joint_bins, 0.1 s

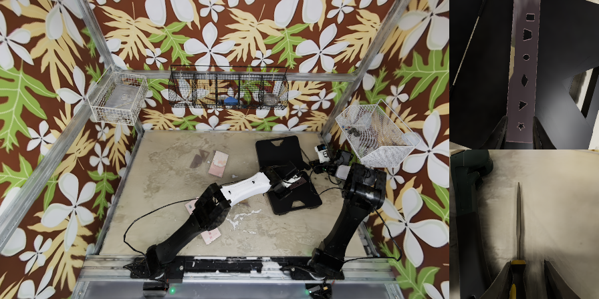R joints -25 125 73 5 -30 -29, 506 -442 14, 73 20 -65, 27 -96 1, 37. L joints -59 145 131 -47 1 2, 311 -216 64, 24 -42 -88, -88 -47 -2, 28. Camera -103 56 882, 63 0 -78, 1 -100 1

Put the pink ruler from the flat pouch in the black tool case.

128 128 128 128 128 128 99 128 127 125 130 128 128 0
